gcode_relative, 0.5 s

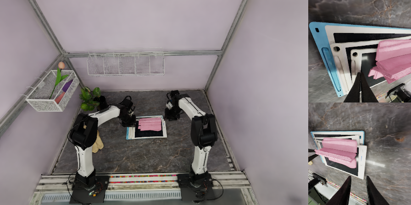R 367 -165 97, 0 36 -93, 6 -93 -36, 34. L 357 80 33, 1 -34 -94, 6 -94 34, 0. Camera -112 -61 874, 64 -1 -77, -2 -100 0

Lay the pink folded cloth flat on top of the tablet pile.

T1 G91 G1 X-19.4 Y4.4 Z-20.5 A-10.0 B1.3 C-1.6 S0.0
T2 G91 G1 X-5.1 Y-5.7 Z2.6 A6.5 B0.4 C-1.6 S0.0
